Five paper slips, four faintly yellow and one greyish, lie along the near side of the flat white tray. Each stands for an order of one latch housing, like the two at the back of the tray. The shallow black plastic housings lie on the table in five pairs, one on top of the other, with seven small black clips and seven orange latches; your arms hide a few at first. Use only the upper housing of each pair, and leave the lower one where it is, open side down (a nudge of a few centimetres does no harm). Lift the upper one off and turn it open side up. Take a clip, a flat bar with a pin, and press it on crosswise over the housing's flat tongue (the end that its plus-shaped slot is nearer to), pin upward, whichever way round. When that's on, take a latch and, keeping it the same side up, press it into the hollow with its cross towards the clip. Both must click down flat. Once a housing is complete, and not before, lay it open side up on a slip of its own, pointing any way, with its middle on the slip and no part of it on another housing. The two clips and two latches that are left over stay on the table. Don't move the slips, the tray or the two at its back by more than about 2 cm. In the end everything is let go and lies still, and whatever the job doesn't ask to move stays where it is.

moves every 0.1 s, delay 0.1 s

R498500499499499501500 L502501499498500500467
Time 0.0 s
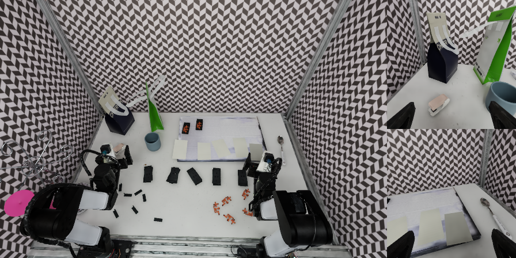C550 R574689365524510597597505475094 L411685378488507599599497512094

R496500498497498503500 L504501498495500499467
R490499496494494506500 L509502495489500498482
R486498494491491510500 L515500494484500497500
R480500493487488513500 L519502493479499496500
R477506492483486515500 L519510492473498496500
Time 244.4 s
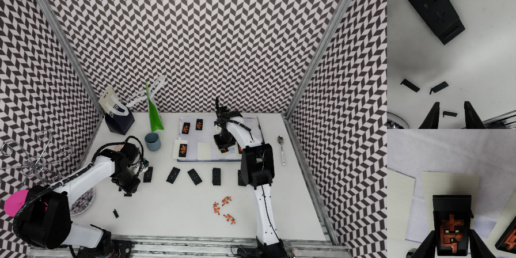C550 R537713392498600509595499530038 L430707337499600499580500441032

R500505504502502501500
R500506504502502501500
R500506503
R500506503
R500505503
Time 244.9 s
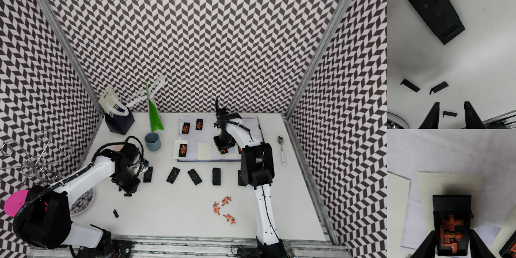C550 R537715392498600510595499530038 L430707337499600499580500441032

R500502504
R500501503
R500501502
R500501502
R500500502
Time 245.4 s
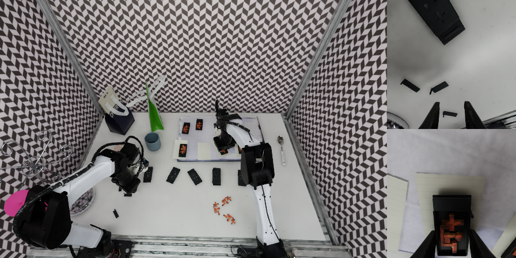C550 R537716392498599510595499530038 L430707337499600499580500441032

R500499502
hold
hold
hold
hold
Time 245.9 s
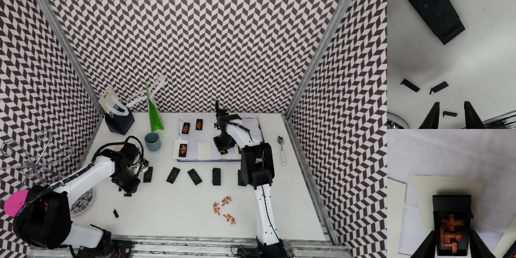C550 R537717392498599511596499528038 L430707337499600499580500441032

hold
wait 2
R500499500500500500518
R500499500500500500518
R500499500500500500512
hold
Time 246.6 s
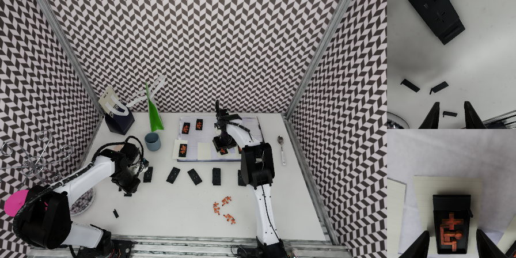C550 R537717392498599511596499528056 L430707337499600499580500441032

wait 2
R500495500 L502499501500499498500
R500491500 L503498503499498496500
R500479500 L508494507497496491500
R499468501 L513491512495494486500
R499460499 L519486517494493480500
R499459493499502500500 L523484518494492477500
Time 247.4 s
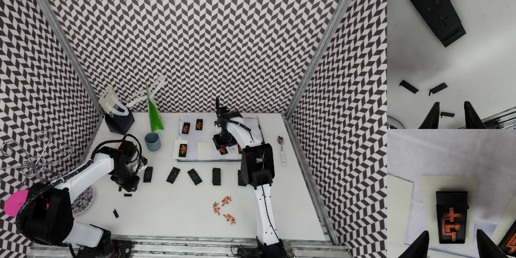C550 R537711393498599512596499528056 L431706339506600496583493445032

R497470479497505500500 L525483517493492474500
R494478469496507500500 L527482516492492473500
R491489459495510499505 L526482515492493474533
R487492457497511500505 L526482514493493475533
R484493464500510500500 L523484510495495478518
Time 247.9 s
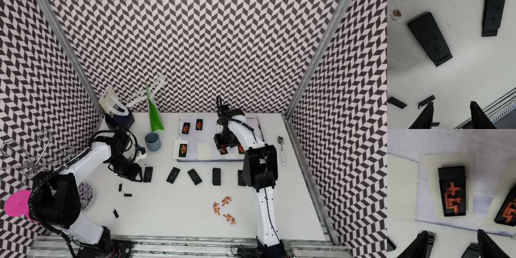C550 R537706384499600505598500520060 L437702346533594489584466458056

R484495468502511500500 L521485510495495480500
R485497470503513500500 L520485511495495481500
R486500466502514500500 L520484513495494480500
R488497477503511500500 L516486510496495484500
R488497478503511500500 L517485510495494483500
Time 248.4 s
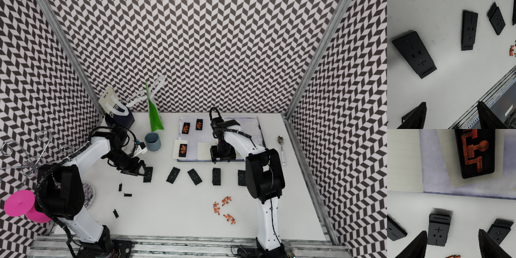C550 R531708367500600499600500506061 L442699350552585487578447467065

R487498475503512500500 L518484512495493482500
R489500471502512500500 L518484514495493481500
R488499470501512500500 L520482516494492478500
R488498475502511500500 L521480518494491477500
R491497483503509500500 L518482515495493480500
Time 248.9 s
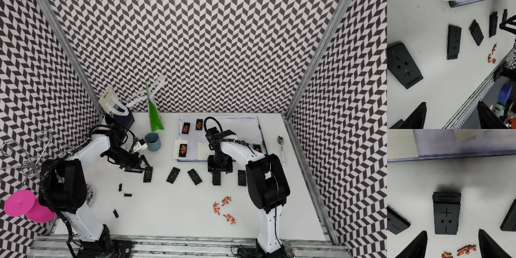C550 R527711355501600497600499493061 L447696354567573486570432477065

R492496489503507500500 L518481516495493480500
R494495494503505501500 L518480517496493480500
R495494495503503501500 L518481518496492480500
R497494496 L516482516496493481500
R496493497 L513483515497494483500
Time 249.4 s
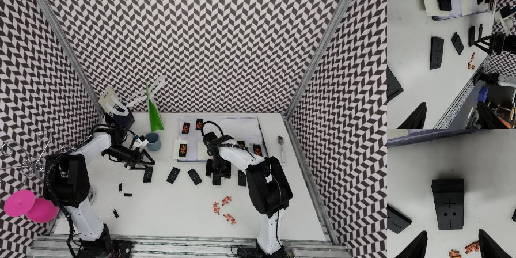C550 R526712351501600497599499485061 L452692357580559487557419489065

R496493499 L512485514498494485500
R497493499 L511485514498495486500
R497493498 L509486513499496487500
R498493498 L509488511499496488500
R498494499 L508489511499496489500
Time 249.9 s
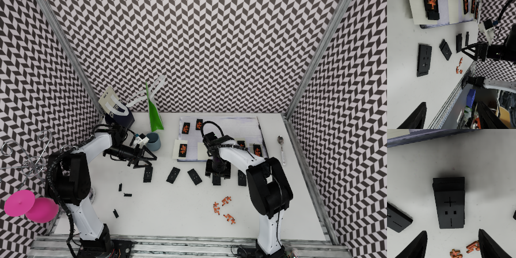C550 R525712350500600498599499484061 L455689360587548490548412495065

R499496500 L507489509500497490500
L506492506499498492500
L504494504499499494500
L504495503499499494500
L503495503500500495500
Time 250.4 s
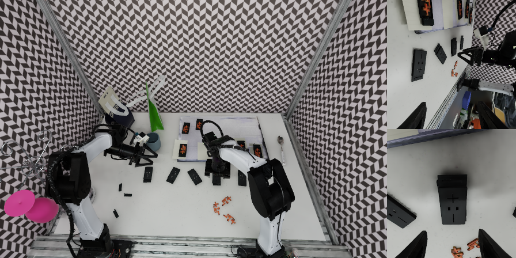C550 R524710350500600499599500485061 L456688362589544492544410497065

L503495503500500495500
L503497502500500496500
L502497502
L501497502
L500498501
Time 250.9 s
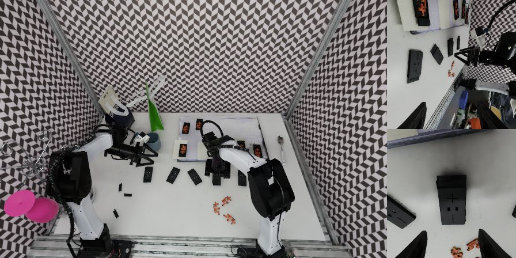C550 R525710350500600500599500485061 L457687363591540492540408498065

hold
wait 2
R500504499
R501508499499499500500
R501513500
R500515501
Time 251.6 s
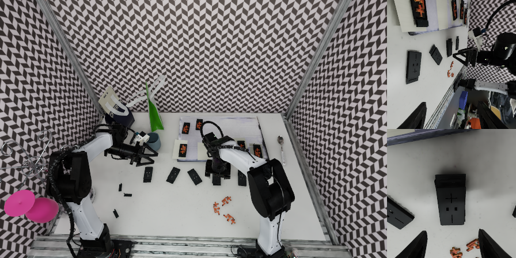C550 R525711350501600499599499485061 L457687363592540492539408498065

R500515502
R500516502
R499516502
R499515503
R500516502
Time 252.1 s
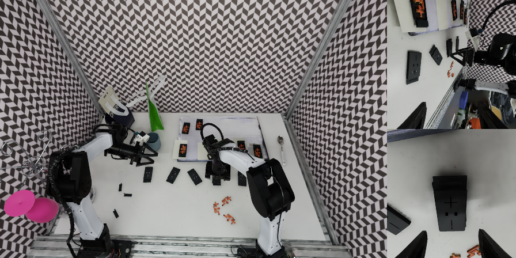C550 R525714350500600500599500485061 L457687363592540492539408497065

R500517501
R501518500
R501517500
R500514500
R500512500
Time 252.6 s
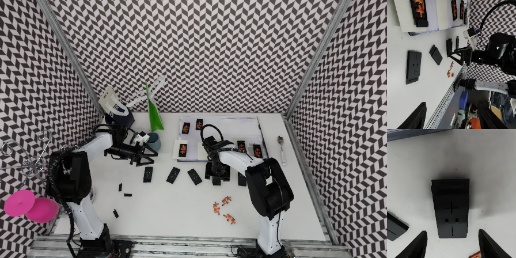C550 R525716350500600501599500485061 L457687363592540492539408497065

R500511500
R501510500
R501510499498499499500
R501509499
R501505500
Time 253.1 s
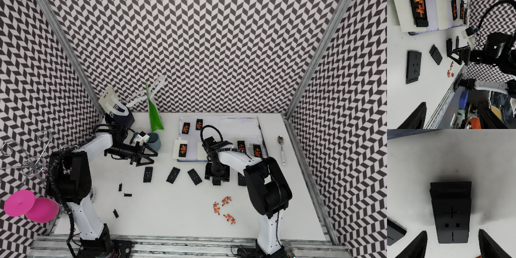C550 R525718350500600500599500485061 L457687363592540492539408497065

hold
hold
hold
hold
R500500500500500500495
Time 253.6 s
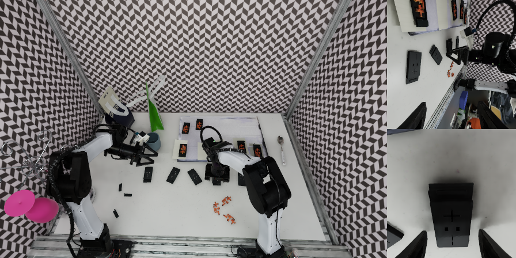C550 R525719350501600499599499486061 L457687363591540492539408497065

R500500500500500500495
R500500500500500500494
R500500500500500500494
R500500500500500500494
R500500500500500500494
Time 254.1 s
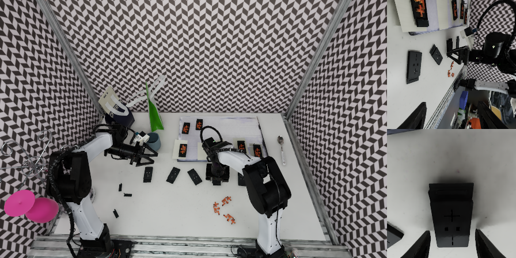C550 R525719350501600499599499486051 L457687363591540492540408497065

R500500500500500500494
R500500500500500500494
R500500500500500500494
R500500500500500500494
R500500500500500500494
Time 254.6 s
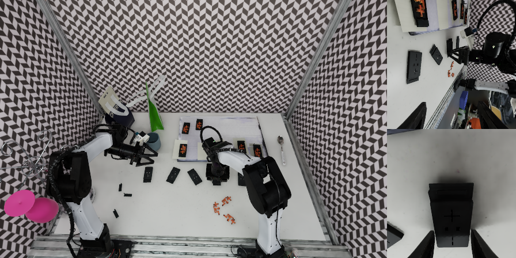C550 R525719350501600499599499486041 L457687363591540492540408497065

R500500500500500500494
R500500500500500500494
R500500500500500500495
R500500500500500500507
R500496500
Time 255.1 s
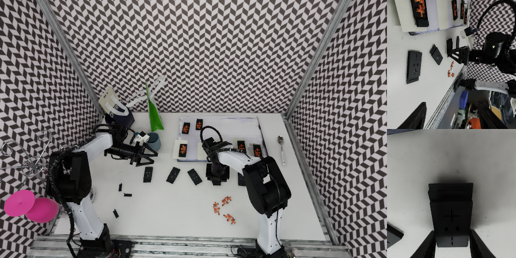C550 R525719350501600499599499486038 L457687363591540492540408497065

R500492500
R500481500
R500469500
R498459500500500502500
R497453500501500504500
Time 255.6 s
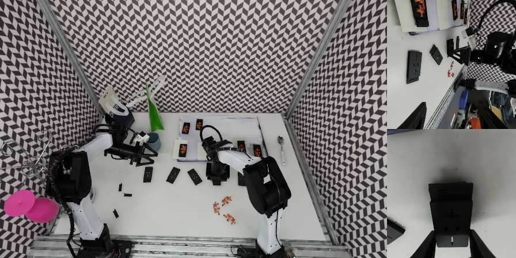C550 R525717350501600498599498486038 L457687363591540492540408497065

R494455496502500510500
R490459493502499516500
R485466491503499522500
R482473491502499526500
R479479490502499528500
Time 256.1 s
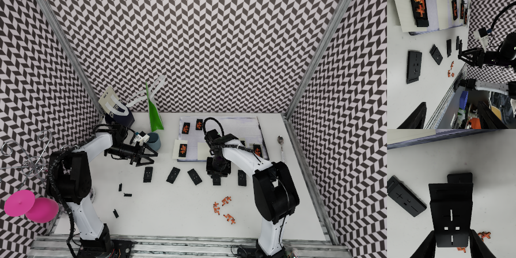C550 R522705349489599500598511487038 L457687363591540492540408497065

R475479492503499530500
R472477495505499532500
R471475497507499533500
R471473499507499534500
R471472499508498534500
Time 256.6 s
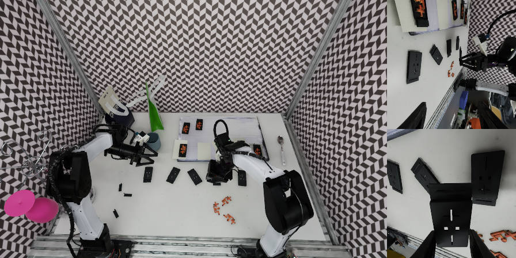C550 R517703344459591500590541485038 L457687363591540492540408497065

R470470500508498534500
R470469500508498534500
R471467500508499535500 L503500499500500499500
R472466500508499535500 L507500497500500497500
R472465500508500535500 L515499492499500494500
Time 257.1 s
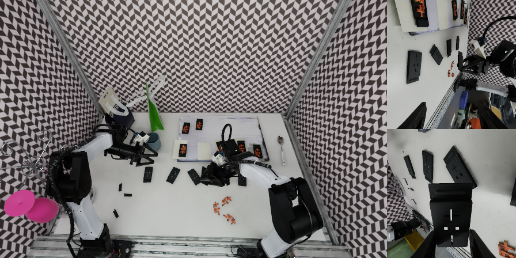C550 R509701341431572503571569487038 L457687363591540492540408497065

R472463501508499535500 L523499486499500490500
R474462502509499535500 L535495479499500485500
R475460502509499534500 L543487478502500481500
R480461503509498528500 L536480486505500482500
R480459503510498528500 L536477491506499481500
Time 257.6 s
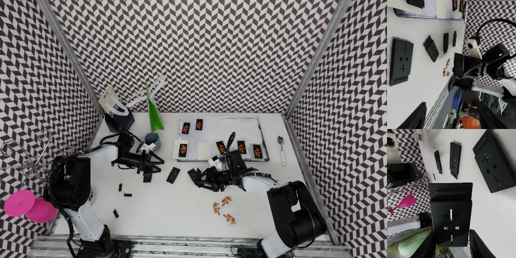C550 R502699339411545507544589485038 L465692355595531491532405505065

R480459503511498528500 L538476493507499479500
R483466499509497525500 L535478489506500481500
R482468498509496525500 L538475487507501480507
R482465498510497526500 L540473485508501479507
R485466496510497523500 L542476484507502481500
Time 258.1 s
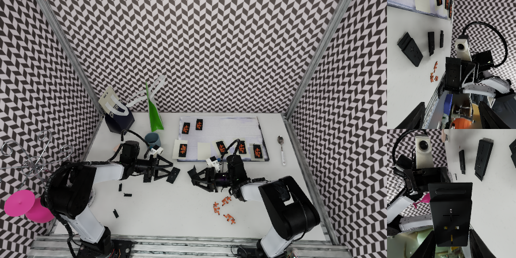C550 R497695340403521511520597488038 L476691352598517494517402507070

R489465495510497519500 L542480484506501484500
R492464497512497515500 L537479486506500487500
R495469497511497511500 L528477492507498489500
R497477495508497507500 L518477500508496492500
R497483495506497505500 L513483501506496494500
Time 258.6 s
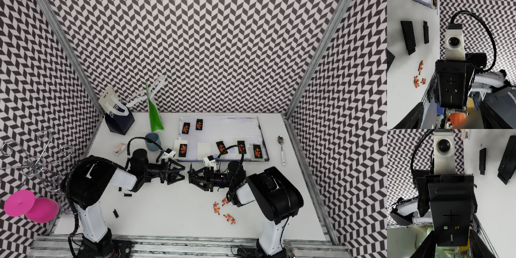C550 R494689340401505511504600492038 L489689346599505490505400506071

R497487495505497503500 L513489500505498496500
R498488495505497503500 L513491499504499497500
R498490496504498502500 L510491500504499497500
R499492498504499502500 L510491500505499497500
R499494499503499501500 L511492500504499497500
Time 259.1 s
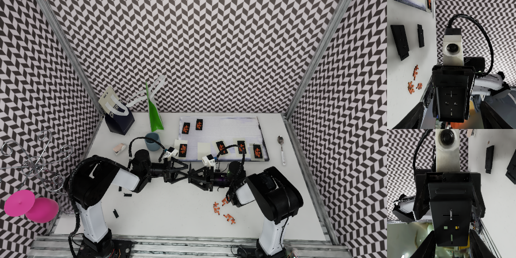C550 R493687339400502509502600495038 L493687347600503492503400505071

R500495499 L510493499504499497500
R500497500 L507492499504499497500
R500497501 L504492499505499497500
R500498501 L504491499505499497500
L504491499505499497500
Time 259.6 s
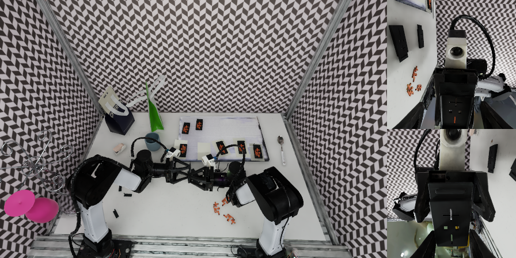C550 R493686339400501508501600497038 L494688347600503492504400506071

L503492499505499497500
L503492499504500497500
L501494499503500498500
L501497499
hold
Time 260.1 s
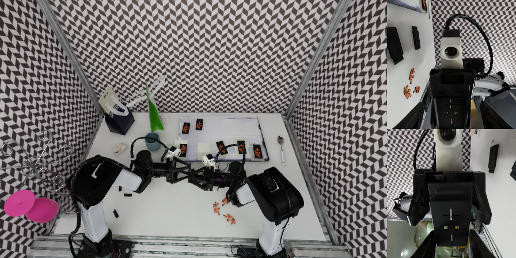C550 R493686338400501508501600497038 L495686346600501493501400502071

hold
hold
hold
L499501500499500500495
L499501500499500500495
